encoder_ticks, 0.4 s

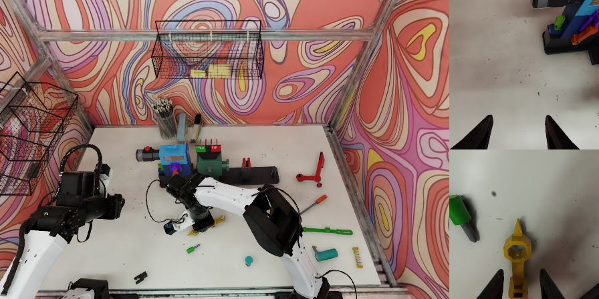R joints 54 122 94 -61 0 -62, 241 25 34, 1 1 -100, 90 44 2, 38. L joints -5 52 50 -50 -1 0, 253 285 180, 61 -4 -79, -8 -100 -1, 56. Camera -129 -56 880, 64 0 -77, -1 -100 0
2666,3438,3120,1351,2049,1338,38,1992,2639,2614,1482,2037,2051,56

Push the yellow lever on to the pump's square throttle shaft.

2666,3448,3090,1379,2051,1349,29,1992,2639,2614,1482,2037,2051,58
